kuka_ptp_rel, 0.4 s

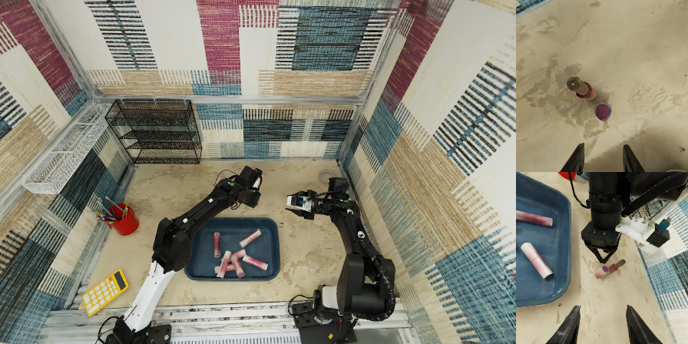R joints -15 76 55 -33 -59 -86, 331 -245 205, 51 75 -43, 82 -26 51, 44. L joints -46 141 134 -50 -6 -5, 441 -114 106, 44 -32 -84, -62 -79 -3, 36. Camera -116 -48 911, 65 -10 -75, -14 -99 2

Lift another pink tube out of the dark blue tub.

R: GRIP(43.9)
L: PTP_REL {A1 0.07, A2 -1.53, A3 -1.44, A4 -0.17, A5 1.00, A6 1.59}
L: GRIP(36.3)
